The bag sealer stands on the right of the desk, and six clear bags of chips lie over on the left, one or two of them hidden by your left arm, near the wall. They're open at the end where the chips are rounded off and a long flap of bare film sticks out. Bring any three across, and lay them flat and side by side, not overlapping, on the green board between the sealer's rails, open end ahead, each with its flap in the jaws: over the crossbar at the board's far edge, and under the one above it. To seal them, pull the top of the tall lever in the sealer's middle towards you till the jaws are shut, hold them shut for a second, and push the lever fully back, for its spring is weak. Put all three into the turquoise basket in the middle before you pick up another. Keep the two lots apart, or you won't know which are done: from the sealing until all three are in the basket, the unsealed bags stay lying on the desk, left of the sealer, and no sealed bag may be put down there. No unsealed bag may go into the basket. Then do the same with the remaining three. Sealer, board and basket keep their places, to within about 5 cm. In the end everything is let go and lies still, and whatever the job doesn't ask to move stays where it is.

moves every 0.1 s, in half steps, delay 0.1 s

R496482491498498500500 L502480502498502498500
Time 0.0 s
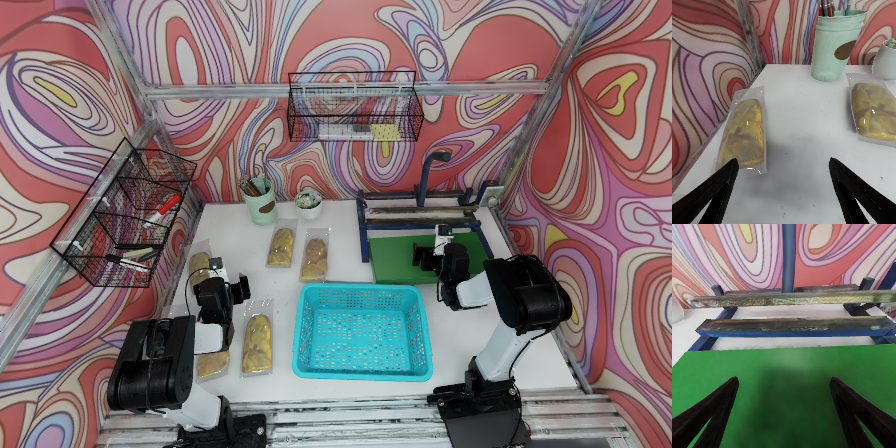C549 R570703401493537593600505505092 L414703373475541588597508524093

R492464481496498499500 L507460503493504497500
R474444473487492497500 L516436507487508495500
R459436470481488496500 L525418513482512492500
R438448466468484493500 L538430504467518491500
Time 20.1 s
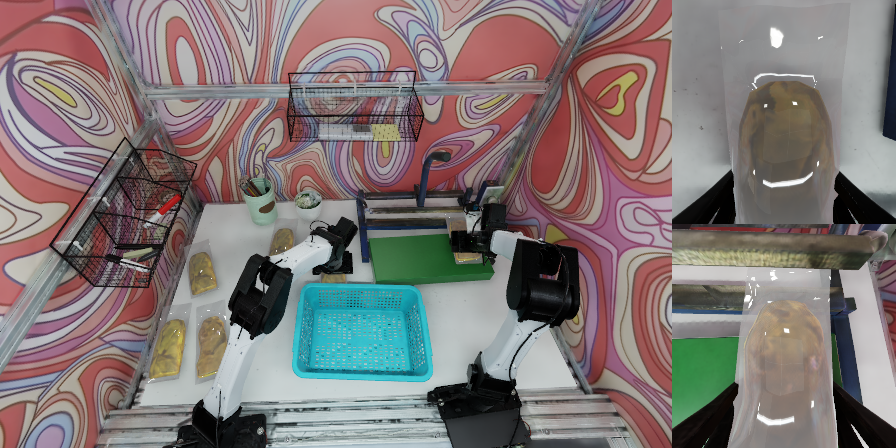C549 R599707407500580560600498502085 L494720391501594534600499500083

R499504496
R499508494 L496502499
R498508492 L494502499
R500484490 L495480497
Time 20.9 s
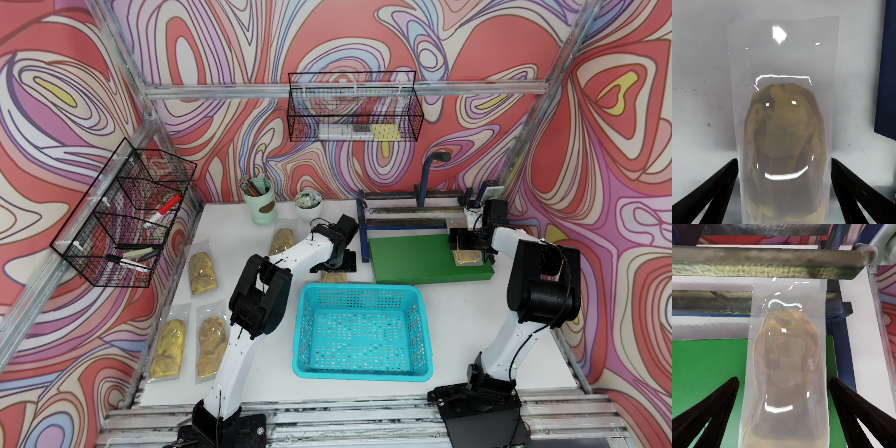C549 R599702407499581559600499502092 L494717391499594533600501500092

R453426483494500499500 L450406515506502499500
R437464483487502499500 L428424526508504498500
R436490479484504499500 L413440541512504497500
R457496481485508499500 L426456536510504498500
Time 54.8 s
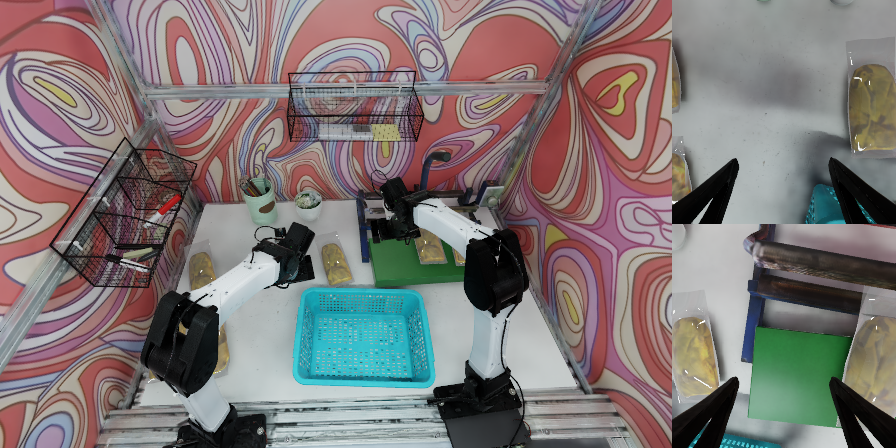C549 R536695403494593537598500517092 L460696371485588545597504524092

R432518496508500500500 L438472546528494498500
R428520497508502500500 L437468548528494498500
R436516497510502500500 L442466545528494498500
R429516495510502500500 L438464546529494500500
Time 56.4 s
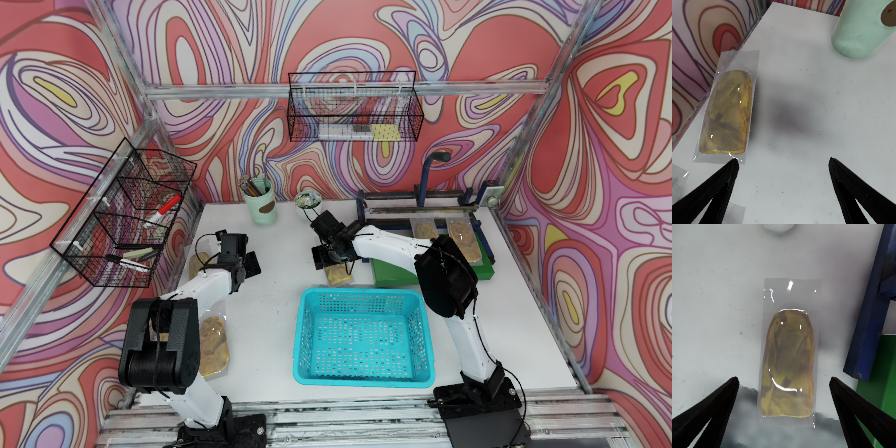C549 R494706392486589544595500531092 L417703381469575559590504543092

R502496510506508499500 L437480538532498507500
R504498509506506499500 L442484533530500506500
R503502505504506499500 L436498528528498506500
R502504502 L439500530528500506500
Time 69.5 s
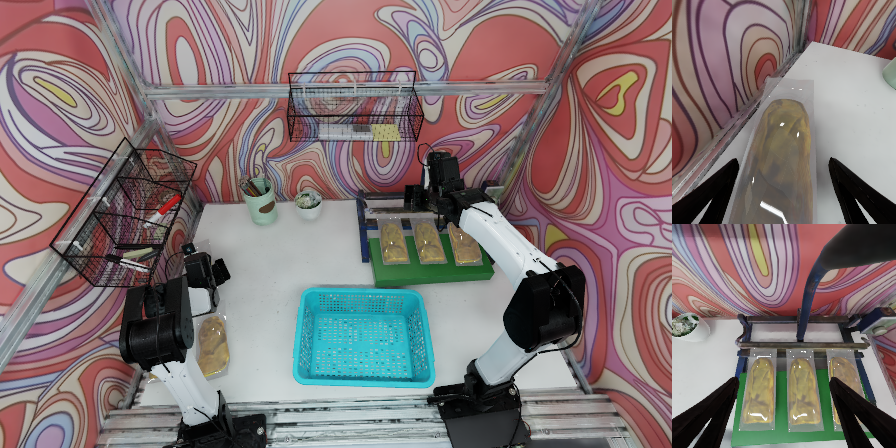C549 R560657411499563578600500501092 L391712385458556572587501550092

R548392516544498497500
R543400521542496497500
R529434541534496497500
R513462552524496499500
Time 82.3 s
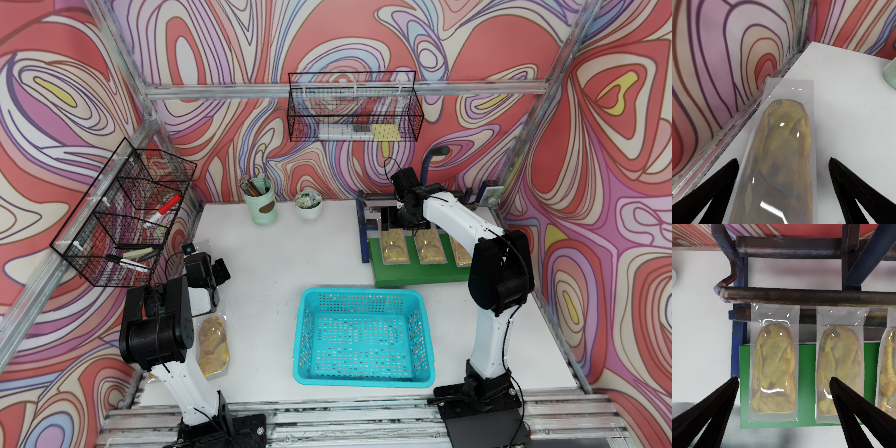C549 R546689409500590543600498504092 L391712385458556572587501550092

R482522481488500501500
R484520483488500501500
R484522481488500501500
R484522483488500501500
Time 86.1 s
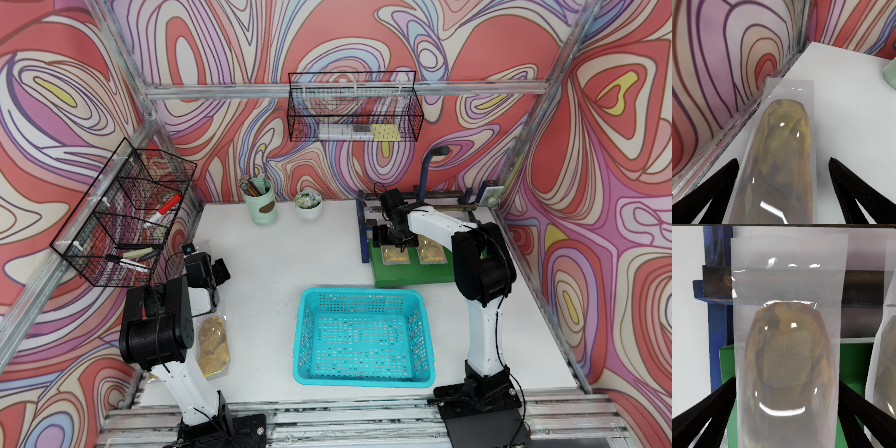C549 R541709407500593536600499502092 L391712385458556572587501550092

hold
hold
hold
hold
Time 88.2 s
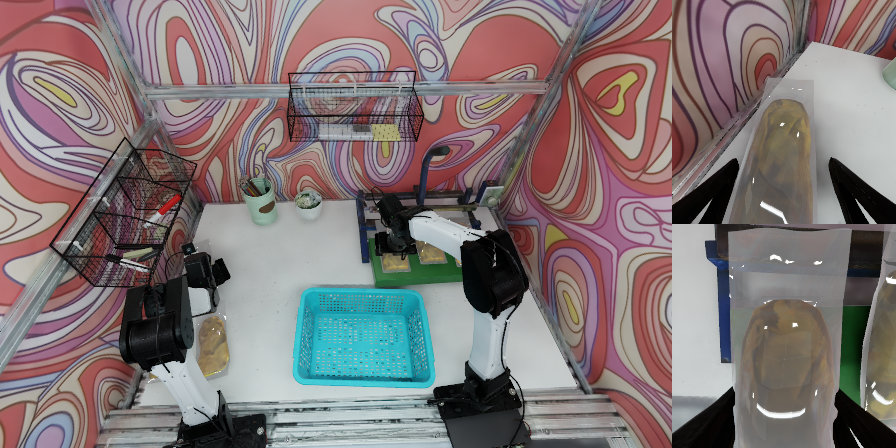C549 R539703395500594533600498504072 L391712385458556572587501550092

R451388423504508507490
R454404428504510507490
R457414432506510507490
R475430450508510507490
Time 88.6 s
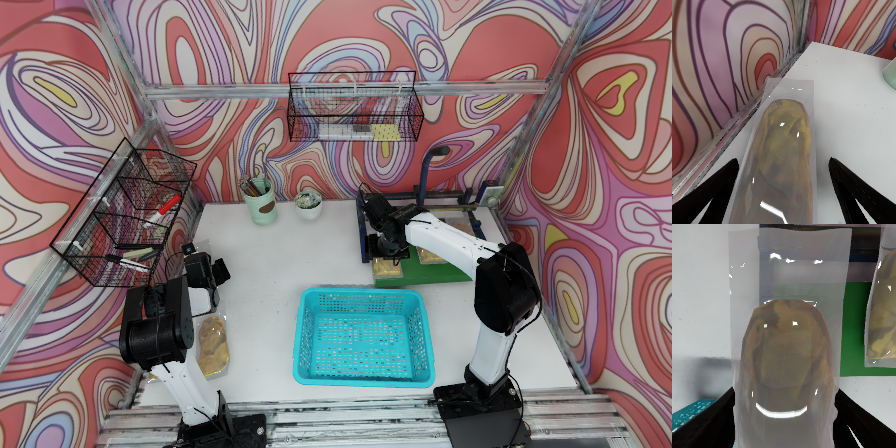C549 R529692383499595532600500504072 L391712385458556572587501550092

R475432452508510509490
R473434451508510510490
R465434442508508510490
R459436433508508510490
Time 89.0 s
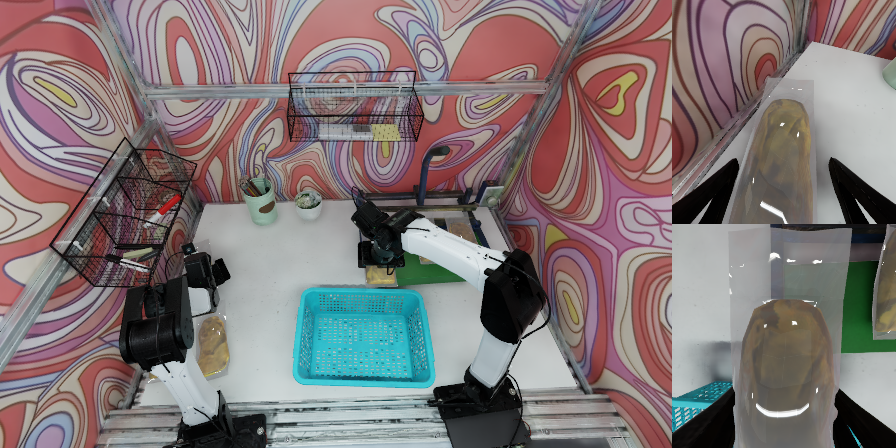C549 R524688374498595532600501502072 L391712385458556572587501550092

R461442433508508510490
R466446436508510510490
R468450439508510510490
R469452441508510510490
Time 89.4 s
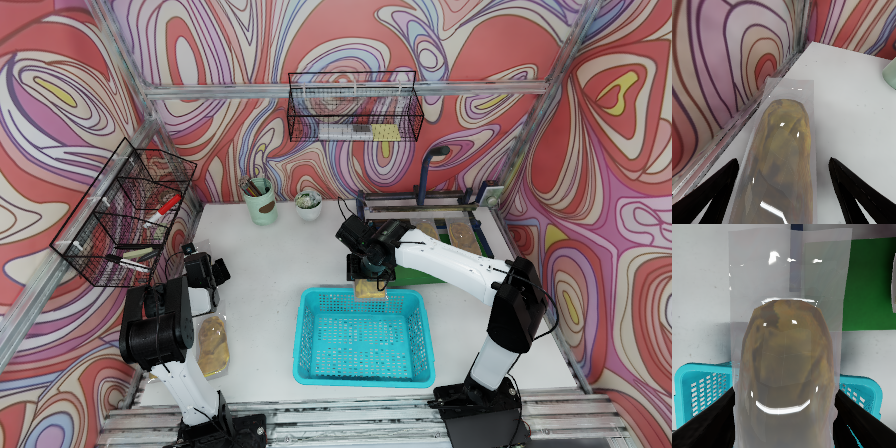C549 R516685362496595532600503503072 L391712385458556572587501550092

R469458441508510510490
R467464442506510511490
R467470444506510511490
R467474444506510511490
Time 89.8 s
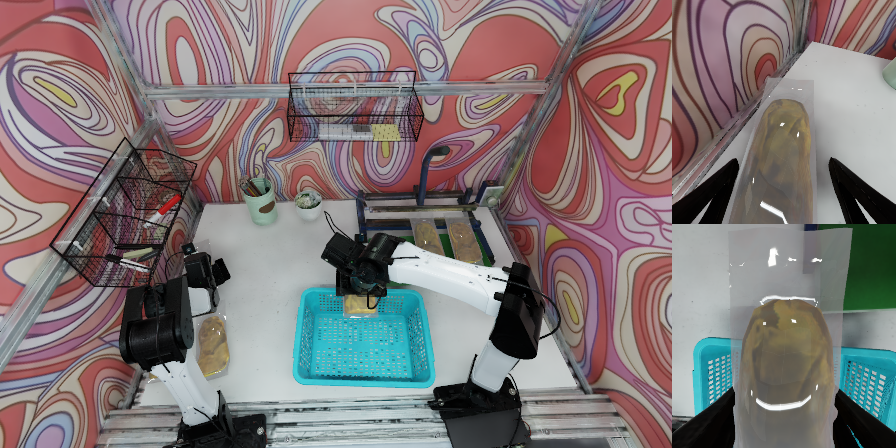C549 R509684351494595532600505502072 L391712385458556572587501550092

R467482444506512511490
R467490444506512509490
R467500444506512509490
R467510444506510507490
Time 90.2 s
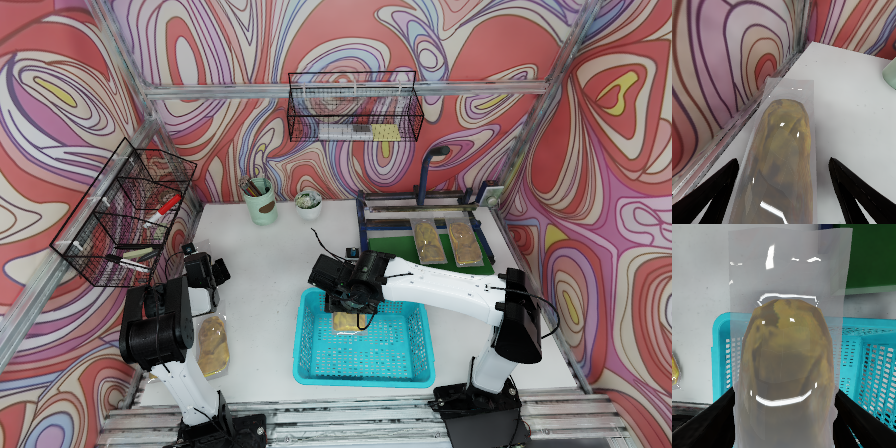C549 R502684341491594533600509501072 L391712385458556572587501550092

R466524446505510505490
R464530448505510505490
R470546464505510505490
R477560476506510507490
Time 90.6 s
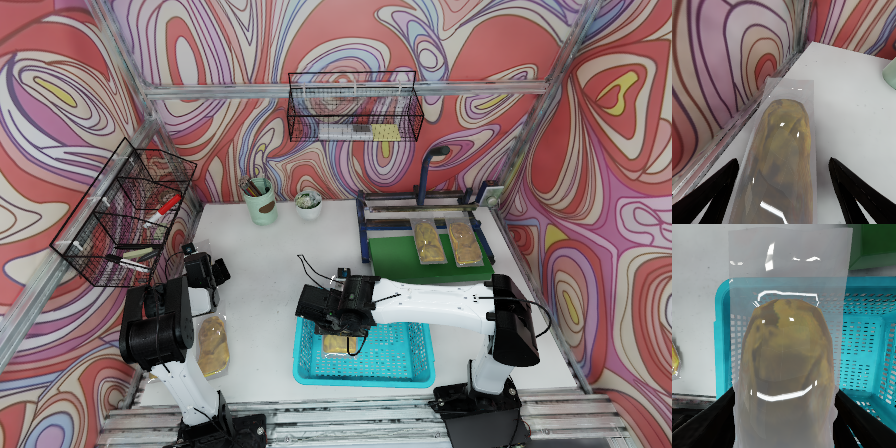C549 R497690330490594533599510501072 L391712385458556572587501550092

R484546493506508507490
R486550503508508507490
R483552508508504509490
R486560509508504507490
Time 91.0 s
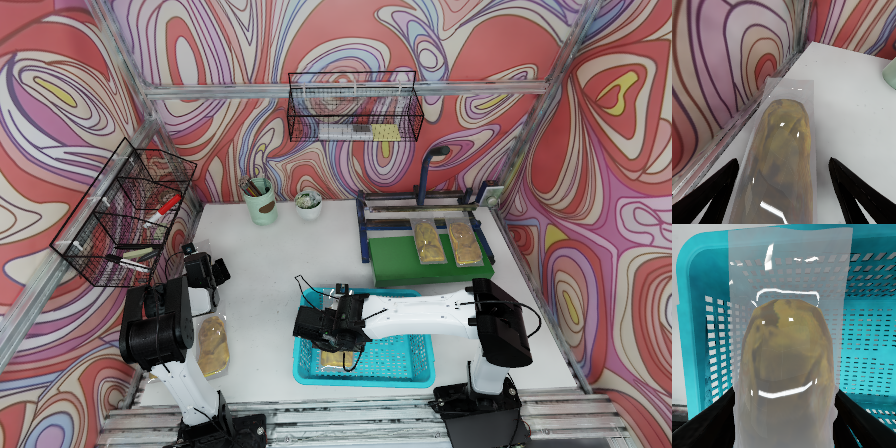C549 R496700327491594533599510498072 L391712385458556572587501550092

R488544509506502507490
R484532510506502507490
R481522508506502509490
R485524507506502507490
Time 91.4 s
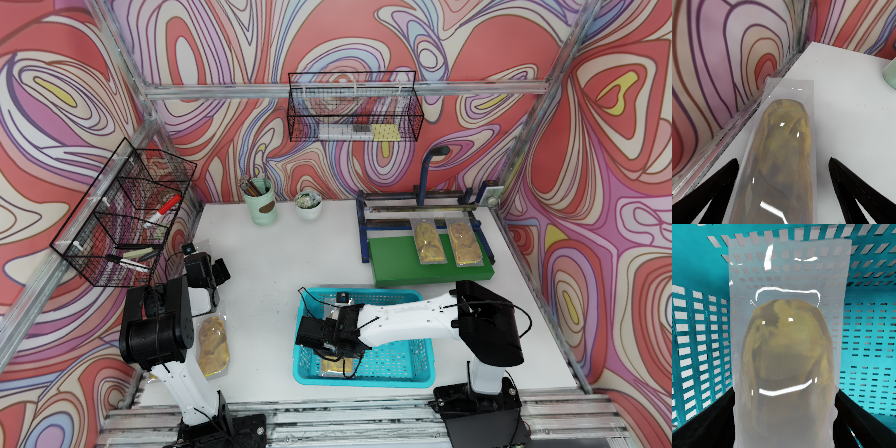C549 R496710327491594534599510497072 L391712385458556572587501550092

R491526508505502505490
R493518508505502503490
R491512508505502505490
R490508508505502505490
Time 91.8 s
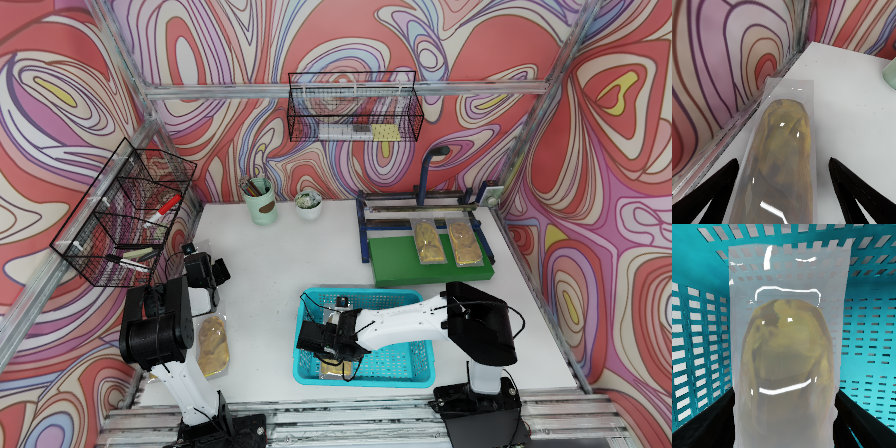C549 R496715327490594534599511497072 L391712385458556572587501550092

R493508508
R493510506
R495508507
R495504507
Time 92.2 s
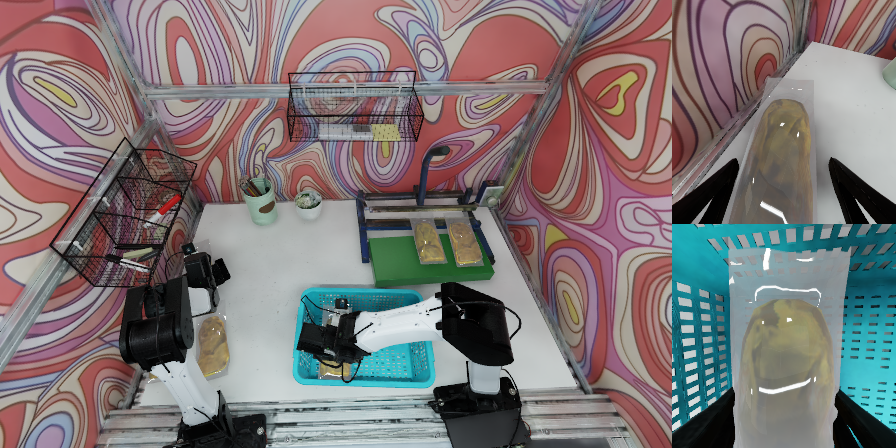C549 R495718327489593534599513497072 L391712385458556572587501550092

R497498507
R497494507
R499492506
R499492506
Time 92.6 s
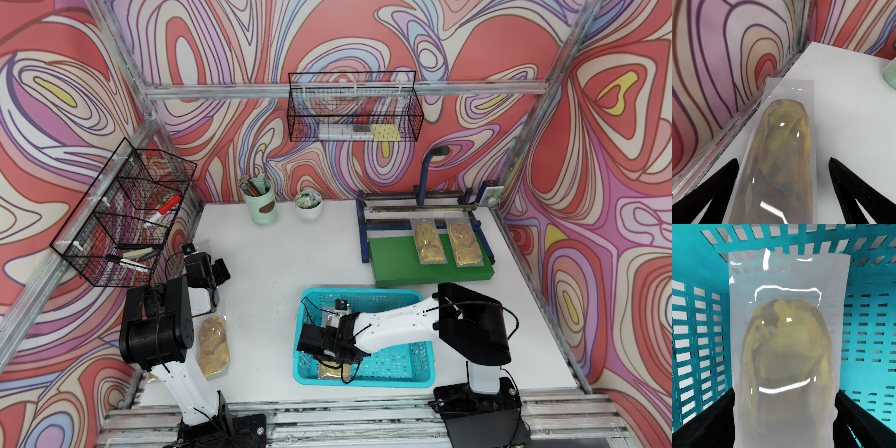C549 R495719327489593534599513497072 L391712385458556572587501550092

R499492506
R499492506
R499492504
R498494502
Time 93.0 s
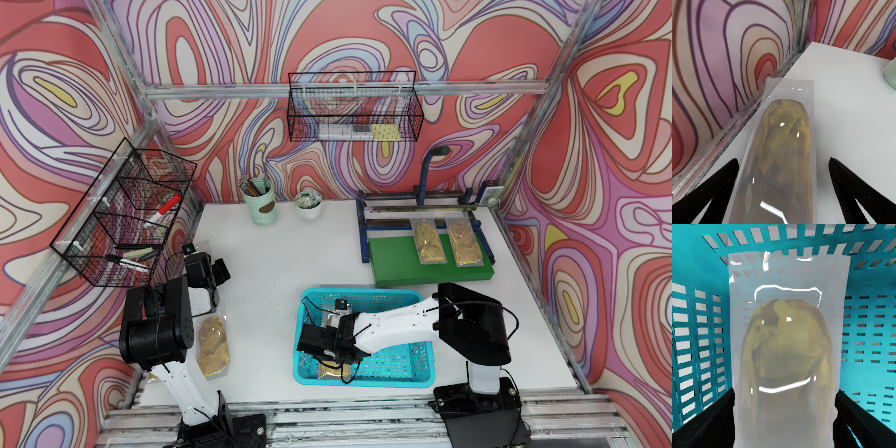C549 R495719328489593535599513497072 L391712385458556572587501550092

R496494501
R496494501
R494494499
R496494499
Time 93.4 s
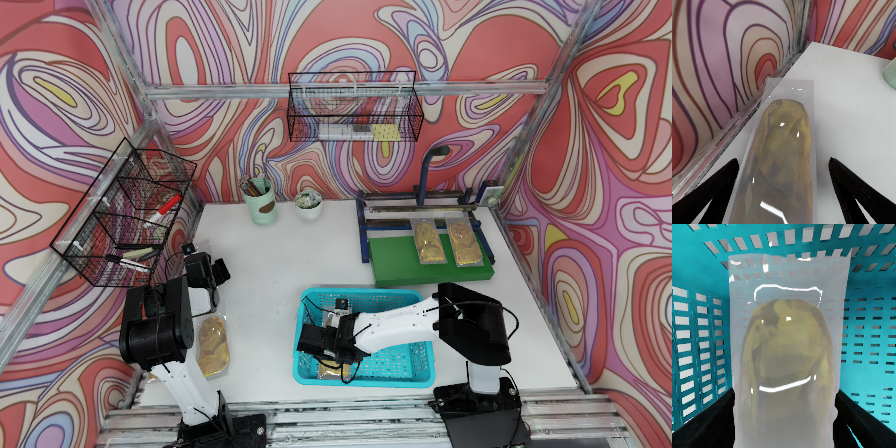C549 R495719328489593536599513497072 L391712385458556572587501550092

R496494499
R496496499
R496496499
R498496498
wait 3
R500468500500500500521
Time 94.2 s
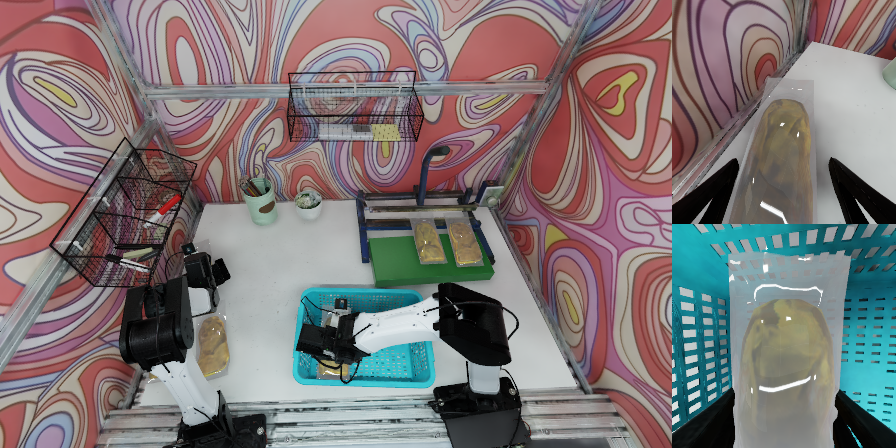C549 R494718328489592536599513497072 L391712385458556572587501550092

R500438500500500500521
R500392500500500500518
R504362499
R517362504
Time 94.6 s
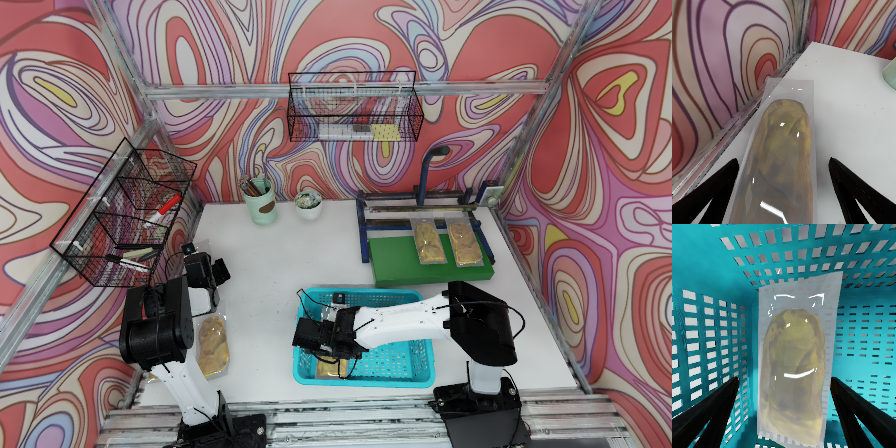C549 R492708329487592537599515497092 L391712385458556572587501550092

R533378509498500492500
R555420525497500486500
R562450540496498482500
R568474557494498483500
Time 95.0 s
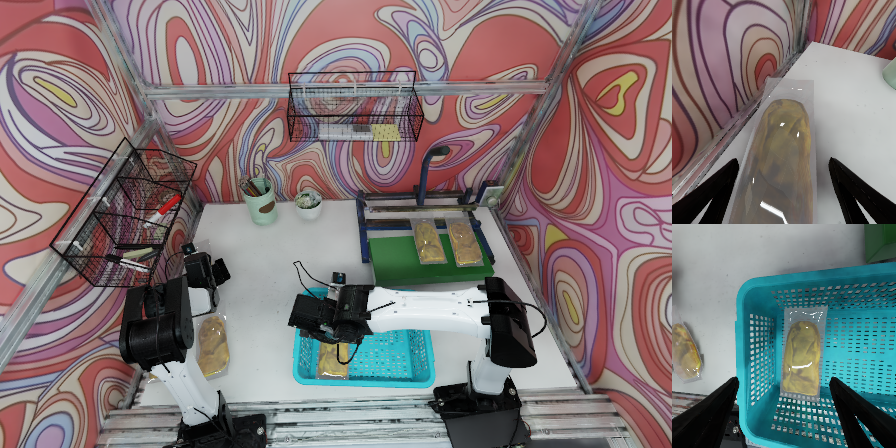C549 R492688331484591538598518496092 L391712385458556572587501550092

R560482561493496487500
R551486558492492491500
R544488554493490495500
R542494552493488495500
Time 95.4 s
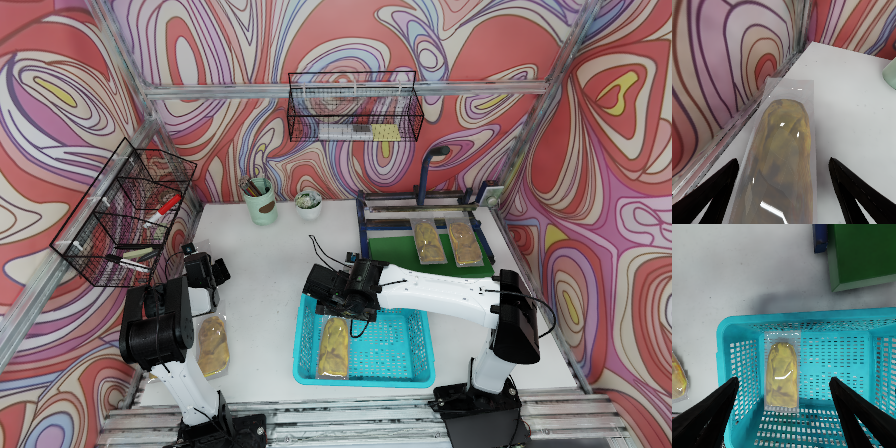C549 R503685344492592538599511493092 L391712385458556572587501550092

R540498551491488498500
R542504550491488498500
R542508550491488498500
R543510548491488498500
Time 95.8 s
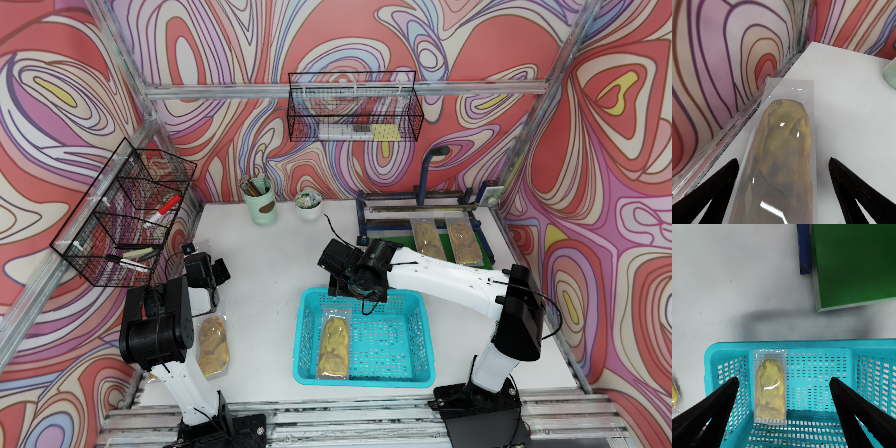C549 R509684353494593537599509493092 L391712385458556572587501550092

R543514548491488498500
R543514548494488499500
R545512548494486499500
R545508548494486499500
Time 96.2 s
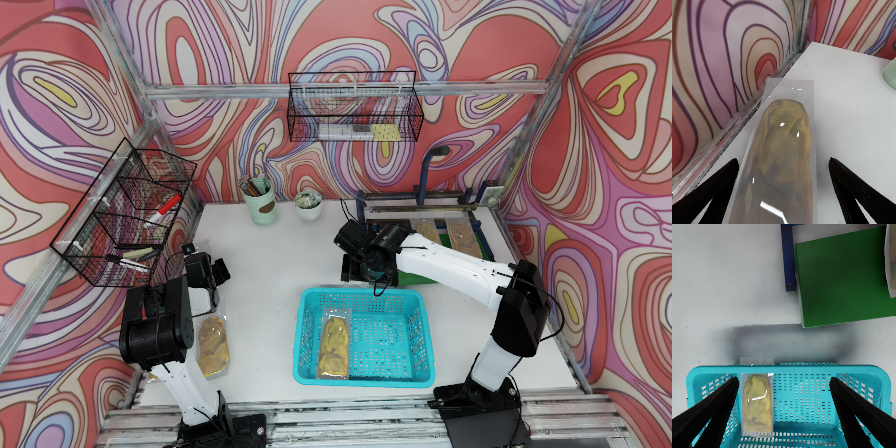C549 R517684362497594535600506493092 L391712385458556572587501550092

R545504548494486501500
R545502548496486501500
R545498550497486503500
R544498552498486502500
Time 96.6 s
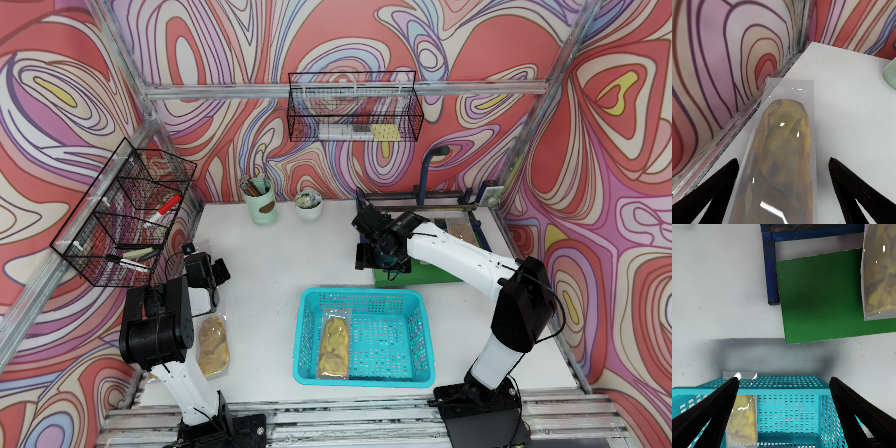C549 R527685371500594533600503494092 L391712385458556572587501550092

R544496554499486504500
R543498556501486504500
R543500558501486504500
R544508560501486504500
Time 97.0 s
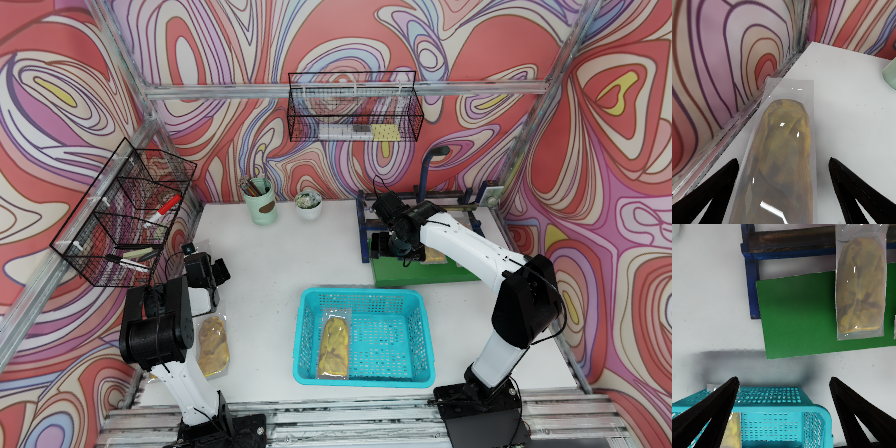C549 R538684379501594533600501494092 L391712385458556572587501550092

R544514562499486504500
R546526564498486502500
R549530565498486502500
R527524547501486504500
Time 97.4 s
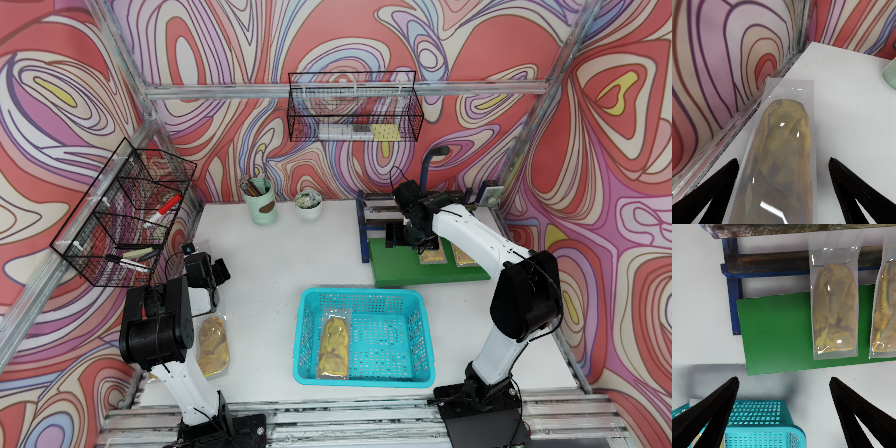C549 R548685388502594533600499495092 L391712385458556572587501550092

R527522547501486506500
R533524550503484505500
R526524544501486506500
R535528548501488504500
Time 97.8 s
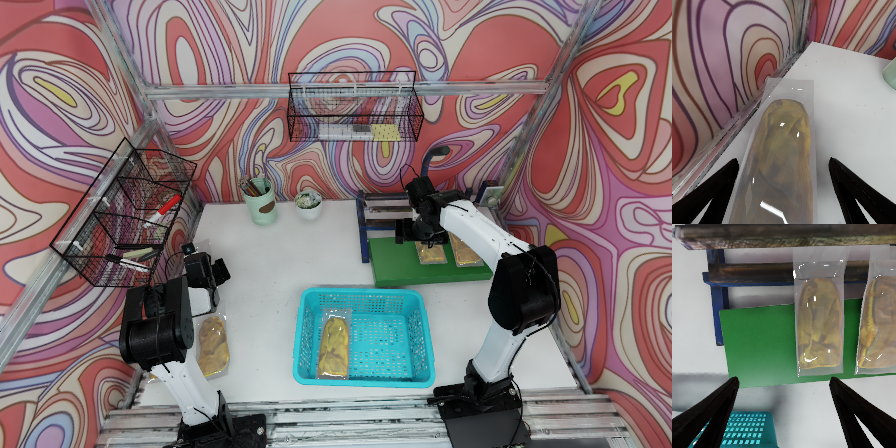C549 R556687394503594534600498497092 L391712385458556572587501550092

R531526547501488506500
R531524549503488505500
R521520539503490505500
R513518534503490505500
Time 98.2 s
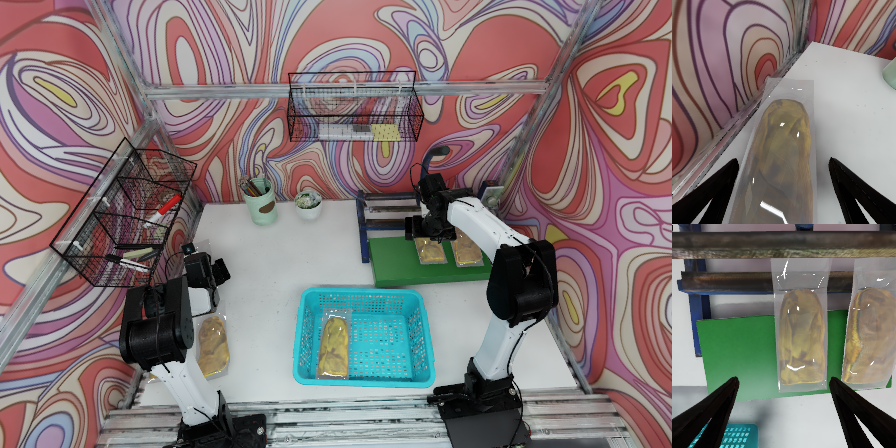C549 R564690399504594534600497498092 L391712385458556572587501550092

R509516531504488507500
R511516532504490507500
R515518530504492507500
R510516527502492508500
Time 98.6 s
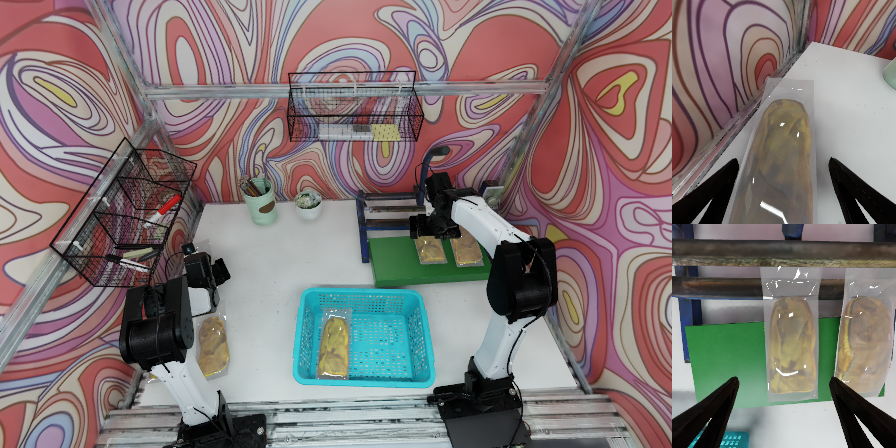C549 R567691402504594534600496500092 L391712385458556572587501550092

R505516525501492506500
R503516524501492506500
R503518524502492508500
R505516522502492508500
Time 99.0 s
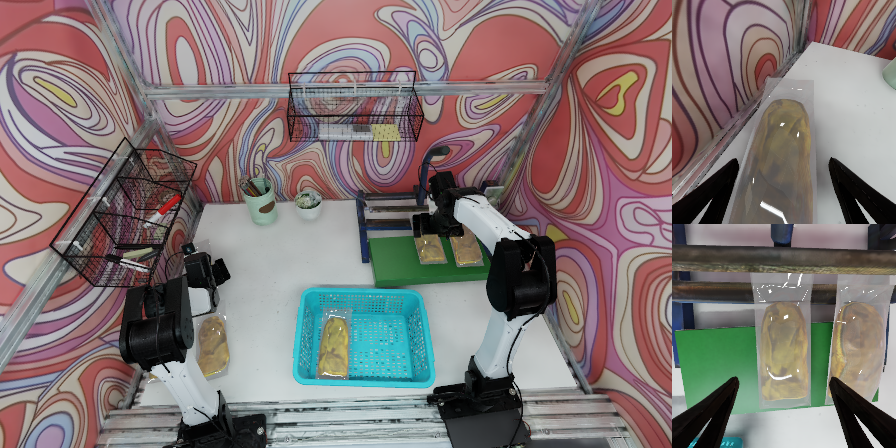C549 R570692403504594535600495500092 L391712385458556572587501550092

R500514520502494508500
R496512517502494508500
R491512516502494508500
R491512514502494508500
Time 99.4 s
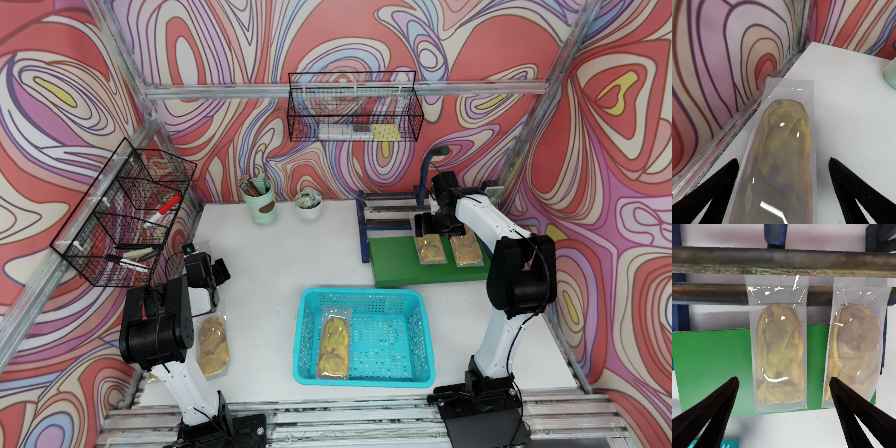C549 R571692404504594535600495501092 L391712385458556572587501550092

R491512514502494508500
R491512514502494508500
R492510512501494506500
R496506509501496506500
R497502505
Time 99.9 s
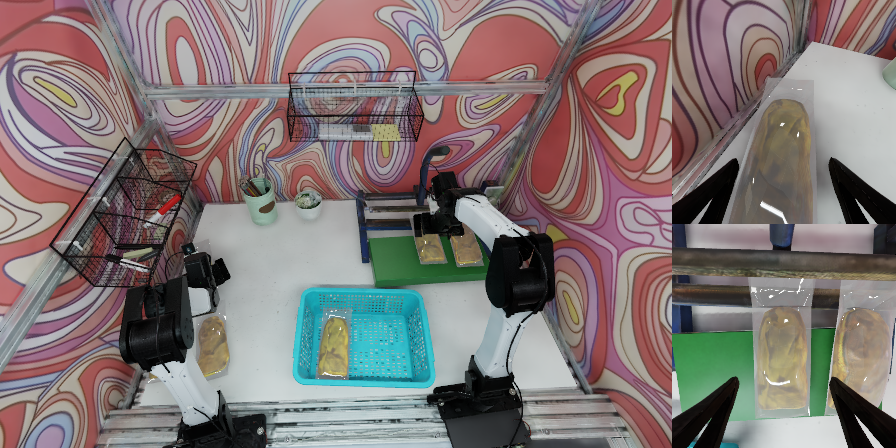C549 R570694406501594535600497503092 L391712385458556572587501550092

hold
hold
hold
hold
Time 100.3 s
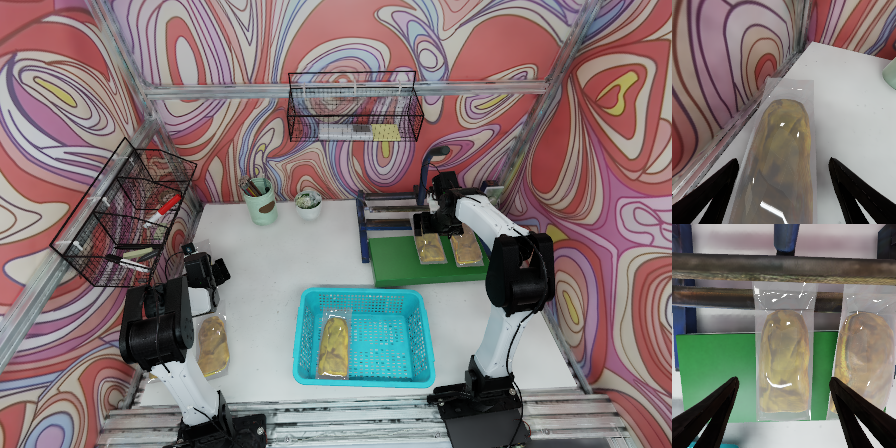C549 R570694406500593536600499504092 L391712385458556572587501550092

hold
R502514500
R502528500
R502548502
R502564500
R503566497
R502556500
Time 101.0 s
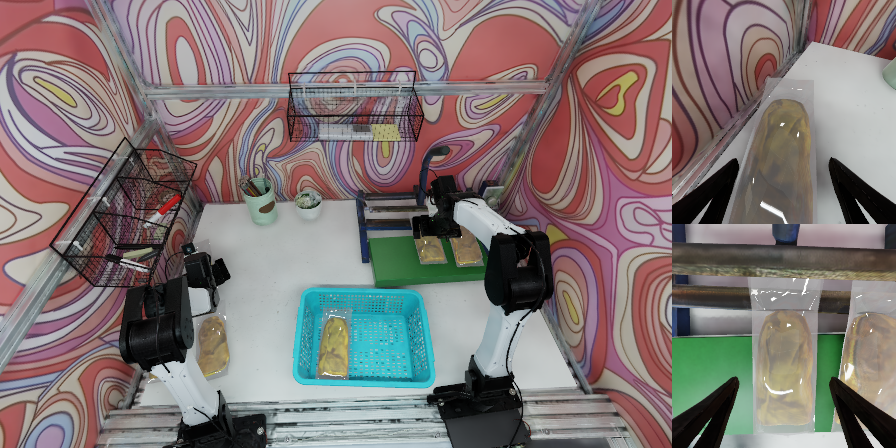C549 R570700407500593536600499504092 L391712385458556572587501550092

R502542502
R502534502
R502534500
R503534495
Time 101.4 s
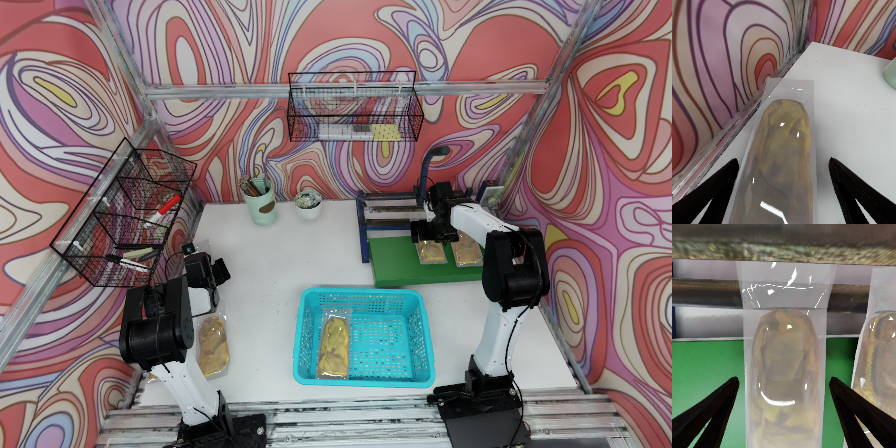C549 R570704408500593537600499504092 L391712385458556572587501550092

R503534493
R503534493
R503532493
R502528491
